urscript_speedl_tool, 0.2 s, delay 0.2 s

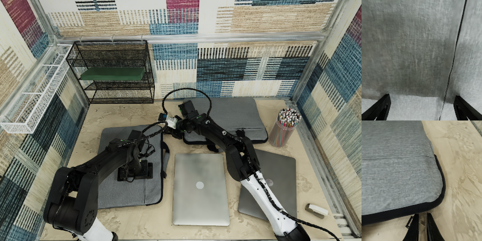R -95 851 646, -76 62 21, 15 -15 98, 11. L -197 830 395, -1 100 7, 100 0 8, 87. Camera 876, -2 77 64, 100 3 0

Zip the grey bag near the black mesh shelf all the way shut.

speedl(in_tool([-0.007, -0.088, -0.032, 0.25, -0.27, 0.24]), a=5) # right
rq_move(255) # right
speedl(in_tool([0.000, 0.000, 0.000, 0.00, 0.00, 0.00]), a=5) # left
rq_move(11) # left
